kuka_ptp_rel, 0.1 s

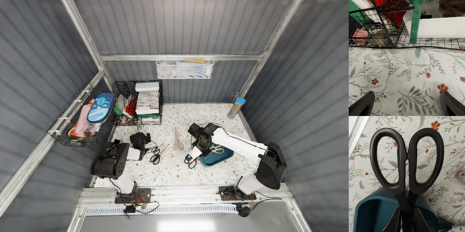R joints 42 96 75 -70 -7 -84, 197 -91 103, -10 8 -99, 80 60 -3, 15. L joints -5 100 25 45 -20 0, 391 322 33, 84 26 -47, 21 -96 -17, 90. Camera -51 59 798, 63 -1 -77, -2 -100 -1

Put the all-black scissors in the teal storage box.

R: PTP_REL {A1 -5.41, A2 -3.28, A3 -3.36, A4 0.38, A5 -0.44, A6 0.70}
R: GRIP(0.0)
